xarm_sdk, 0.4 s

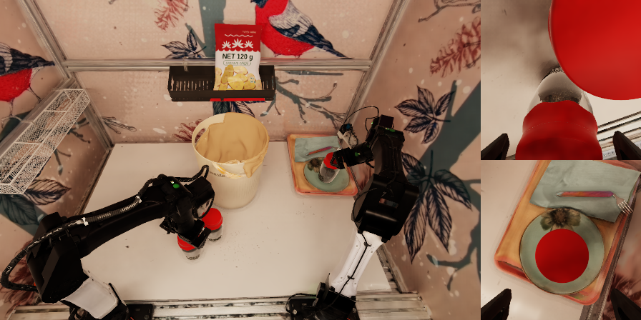R 465 -461 175, 48 16 -86, 32 -95 1, 93. L 194 105 125, -1 2 -100, -50 -87 -1, 94. Camera -127 -40 841, 67 -3 -74, -3 -100 1
right.set_servo_cartesian([464.6, -460.6, 175.2, 179.6, -30.7, 19.2])
right.set_gripper_position(840)
left.set_servo_cartesian([193.6, 104.6, 125.3, -179.6, 1.0, -30.0])
left.set_gripper_position(850)

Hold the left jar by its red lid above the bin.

right.set_servo_cartesian([464.3, -460.9, 171.3, 180.0, -30.3, 18.9])
right.set_gripper_position(850)
left.set_servo_cartesian([193.5, 104.7, 125.3, -179.5, 1.0, -29.9])
left.set_gripper_position(819)
